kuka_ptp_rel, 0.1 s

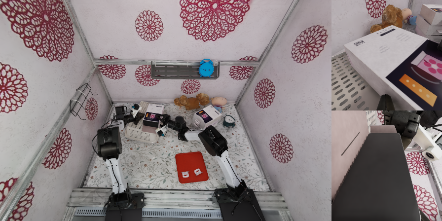R joints 34 139 84 52 -25 -89, 482 114 137, 51 86 -3, 2 2 100, 59. L joints 7 125 83 1 62 35, 524 217 135, 46 -84 -30, -88 -48 2, 0. Camera -119 87 937, 65 -3 -76, -5 -100 0

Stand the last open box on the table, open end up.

R: PTP_REL {A1 0.08, A2 0.15, A3 0.01, A4 0.17, A5 0.09, A6 -0.12}
R: GRIP(46.0)
L: PTP_REL {A1 0.03, A2 0.11, A3 0.10, A4 -0.01, A5 0.03, A6 0.04}
L: GRIP(0.5)
